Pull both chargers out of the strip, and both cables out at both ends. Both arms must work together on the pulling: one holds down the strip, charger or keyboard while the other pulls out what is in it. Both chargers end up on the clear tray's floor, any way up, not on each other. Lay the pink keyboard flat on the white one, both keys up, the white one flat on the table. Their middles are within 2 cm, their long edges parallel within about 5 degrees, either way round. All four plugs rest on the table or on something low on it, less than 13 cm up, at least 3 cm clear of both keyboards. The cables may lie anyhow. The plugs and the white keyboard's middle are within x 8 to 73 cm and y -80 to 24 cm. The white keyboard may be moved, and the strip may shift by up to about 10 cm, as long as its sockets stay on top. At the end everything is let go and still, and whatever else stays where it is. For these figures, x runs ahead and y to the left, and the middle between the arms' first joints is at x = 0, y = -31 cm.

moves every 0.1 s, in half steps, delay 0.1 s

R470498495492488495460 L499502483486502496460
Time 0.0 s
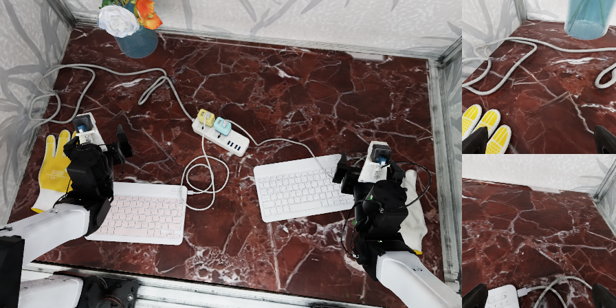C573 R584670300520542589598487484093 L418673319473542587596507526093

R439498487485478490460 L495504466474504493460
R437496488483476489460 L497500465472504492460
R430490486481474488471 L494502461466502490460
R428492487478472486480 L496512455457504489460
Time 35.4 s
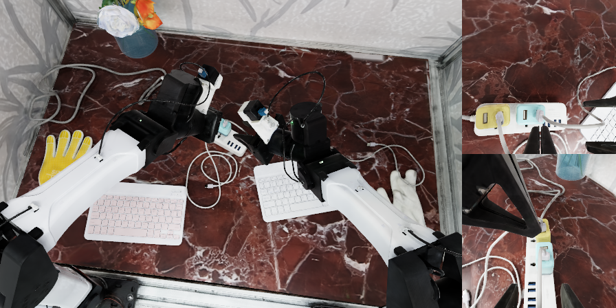C573 R508664315424549542552507585039 L495659323549575543584473452000

R501504498
R501504498
R501504498
hold
R501504498
hold
R501504498
R501504498
hold
R501504498
R485518512501498498500 L497518505
R471534527 L494536513
R459544538504498498500 L493550519
R455554545 L496558526
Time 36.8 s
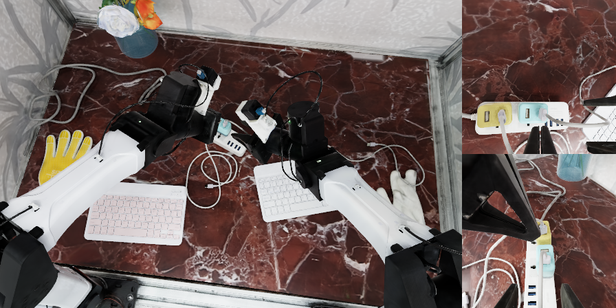C573 R505666317423549542551506586039 L493661323549575544584473454000

R461548539 L502562523
R466534538 L506566516
R476520530 L508562510
R486512522 L509556508
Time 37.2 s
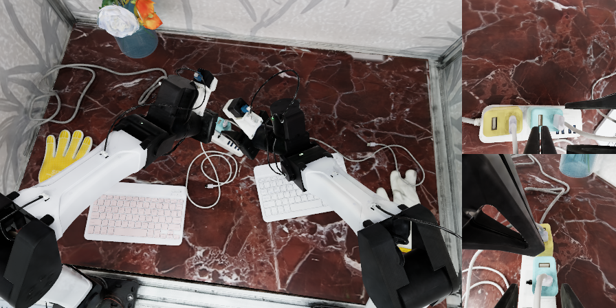C573 R500671321424550541550506586039 L492666325548575545585473454000

R493514515 L507554507
R495514511 L508554505
R495516511 L507546504
R495516511 L507538504
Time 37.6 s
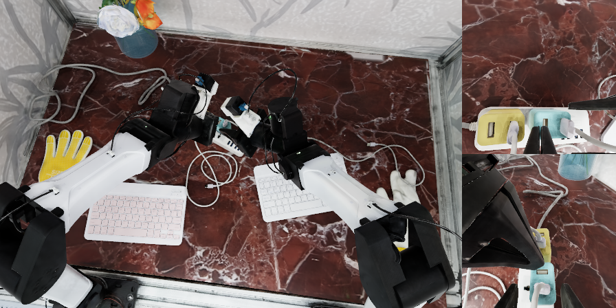C573 R499671322424549542551505586039 L493671326549575545584473454000

R496514510 L505532503
R497510505 L506530502
L504532500496504502500
L504532500496504502500
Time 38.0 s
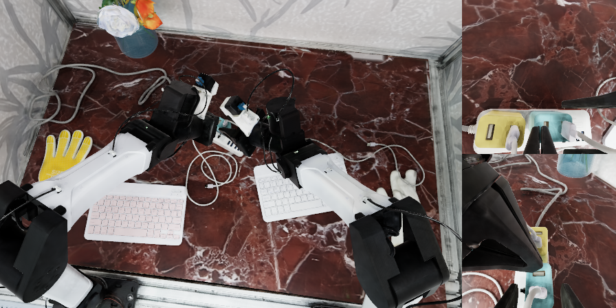C573 R499673323424550542551505586039 L493671326549574546584473453000

L496542488491504506500
L487554473481502511500
L478564460473502516500
L475572453469502518500
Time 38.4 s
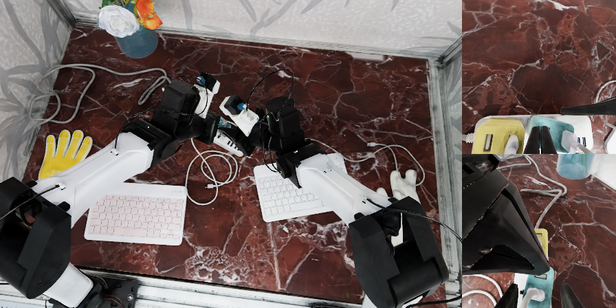C573 R499672323424549543551505586039 L494671327551572547583473452000

L471578448468500520500
L473576450468500520500
L471580446465500521500
L468584442464500522500
L465590440461500525500
L463594436459500526500
L460598432457500527500
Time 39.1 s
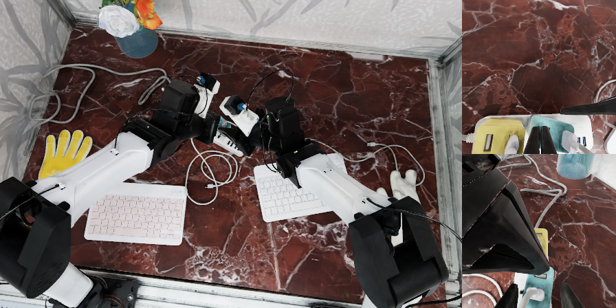C573 R499673323424549543551505586039 L494671327551573546583473452000

L460600429457500527500
L460600429457500527500
L460600429457500527500
L460600429458500525500
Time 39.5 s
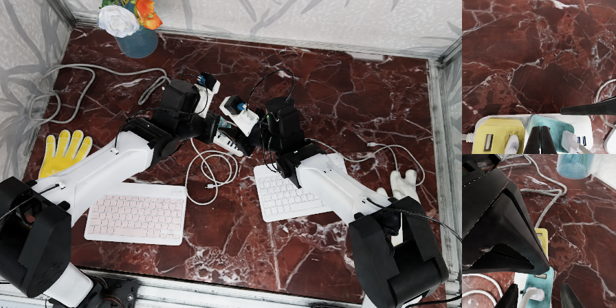C573 R499673323424549543551505586039 L494671327551573546583473452000

L460600429458500525500
L460600429458500525500
L460600429459500526500
L460600429459500526500
L460600429459500526500
R501500498501500498469 L460600429459500526500
R501500498501500498469 L460600429459500526500
R501500498501500498483 L460600429459500526500
R503500502501502498495 L460600429458500528500
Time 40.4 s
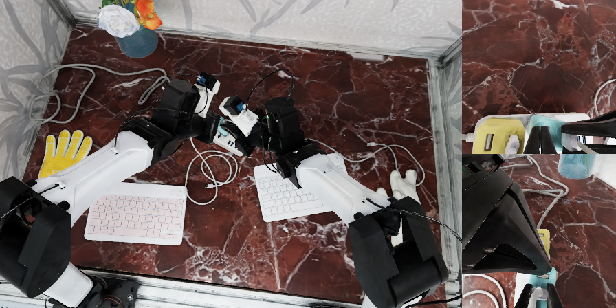C573 R498672323424549542551505586014 L494671327551573546583473452000

R503500502501502498495 L460600429459500526500
R502500501501500498495 L460600429459500526500
L460600429459500526500
L460600429459500526500
R501492503504500500490 L460600429459500526500
R500486504506500502490 L460600429459500526500
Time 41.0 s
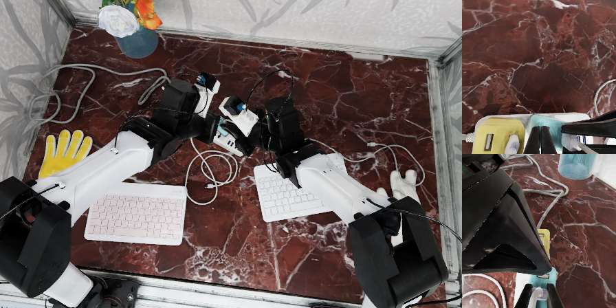C573 R498672323424549542550505586014 L494671327551573546583473452000

R497478508510500504490 L460600429458500528500
R496470510511500505490 L460600429458500528500
R495464511513500506490 L460600429459500526500
R494458513515500507490 L460600429458500525500
R494452513516498508490 L460600429458500525500
R493446515520498510490 L460600429458500525500
R493438515522498510490 L460600429459500526500
R492430516524498511490 L460600429458500528500
R493418515527498513490 L460600429458500528500
R492408512531498515490 L460600429459500526500
R492408512531498515490 L460600429459500526500
R492408512529498514490 L460600429458500525500
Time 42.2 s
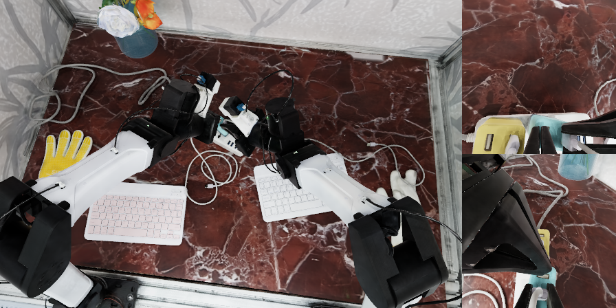C573 R498672323424548543550504586014 L494671327551573546583473452000

R492408512527496513490 L460600429459500526500
R494408513527496513490 L460600429458500528500
R492408512527496513490 L460600429458500528500
R492408512526496514490 L460600429459500526500
R492410512526496514490 L460600429459500526500
R490412512526496514490 L460600429458498528500
